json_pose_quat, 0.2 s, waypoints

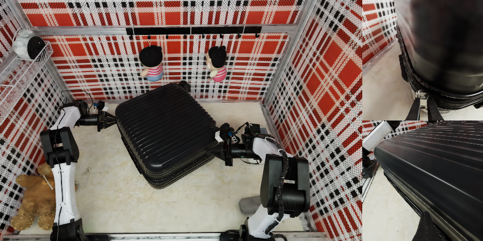R 307 -182 164, 16 94 -30, 97 -20 -10, 0. L 529 252 103, 19 -94 -28, -98 -21 4, 9. Camera -122 -67 885, 64 0 -77, -1 -100 -1
{"right": {"position": [0.307, -0.182, 0.164], "rotation": [0.404, -0.644, -0.486, -0.430], "gripper": 0.000}, "left": {"position": [0.529, 0.252, 0.103], "rotation": [0.388, 0.629, -0.493, 0.458], "gripper": 0.009}}

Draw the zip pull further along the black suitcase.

{"right": {"position": [0.307, -0.182, 0.165], "rotation": [0.403, -0.648, -0.485, -0.428]}, "left": {"position": [0.528, 0.254, 0.102], "rotation": [0.388, 0.635, -0.492, 0.452]}}
